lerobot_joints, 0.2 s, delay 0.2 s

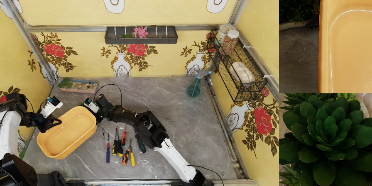R joints 50 148 118 -10 -11 -7, 411 225 33, 34 69 -64, 89 -45 -2, 91. L joints 26 77 72 -77 34 64, 255 323 210, 34 -46 -82, -68 -72 12, 3. Camera -130 -63 889, 63 0 -77, -1 -100 -1
{"right_j1.pos": 49.6, "right_j2.pos": 148.4, "right_j3.pos": 118.3, "right_j4.pos": -10.0, "right_j5.pos": -11.4, "right_j6.pos": -7.4, "right_grip.pos": 99, "left_j1.pos": 25.5, "left_j2.pos": 77.1, "left_j3.pos": 72.2, "left_j4.pos": -77.3, "left_j5.pos": 34.3, "left_j6.pos": 63.7, "left_grip.pos": 3}

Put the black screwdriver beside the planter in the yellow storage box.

{"right_j1.pos": 48.0, "right_j2.pos": 132.0, "right_j3.pos": 104.1, "right_j4.pos": -13.3, "right_j5.pos": -11.5, "right_j6.pos": -8.1, "right_grip.pos": 99, "left_j1.pos": 25.5, "left_j2.pos": 77.1, "left_j3.pos": 72.2, "left_j4.pos": -77.3, "left_j5.pos": 34.3, "left_j6.pos": 63.7, "left_grip.pos": 0}
